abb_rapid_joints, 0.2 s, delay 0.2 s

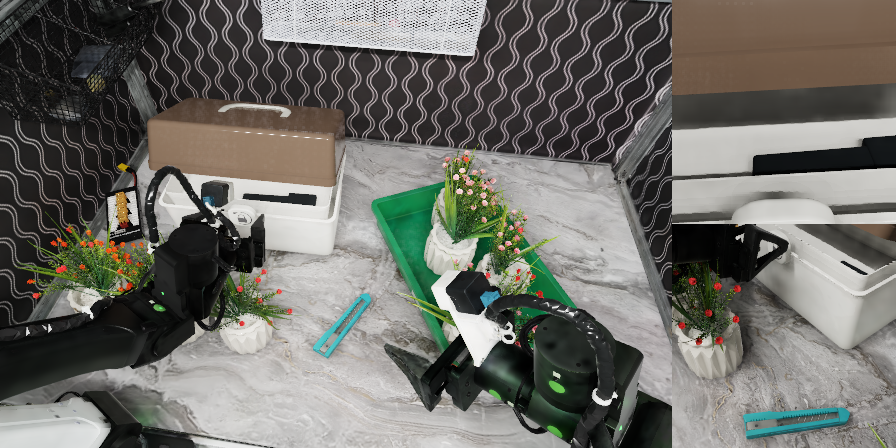R joints 54 33 35 -24 1 0, 160 -92 242, 56 74 -37, 80 -60 0, 100. L joints -29 69 21 32 -27 -6, 343 204 166, 97 0 -24, -1 -100 -4, 79. Camera -75 -21 720, 61 9 -79, 14 -99 0
T_ROB_R: MoveAbsJ [54.4,32.8,35.5,-24.2,1.2,0.3], vmax, fine, tool0;
T_ROB_R: g_MoveTo 99.6;
T_ROB_L: MoveAbsJ [-29.1,68.7,21.4,31.5,-27.3,-5.5], vmax, fine, tool0;
T_ROB_L: g_MoveTo 79.1;

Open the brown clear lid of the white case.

T_ROB_R: g_MoveTo 100.0;
T_ROB_L: MoveAbsJ [-29.1,68.0,20.4,35.2,-28.5,-5.6], vmax, fine, tool0;
T_ROB_L: g_MoveTo 79.3;
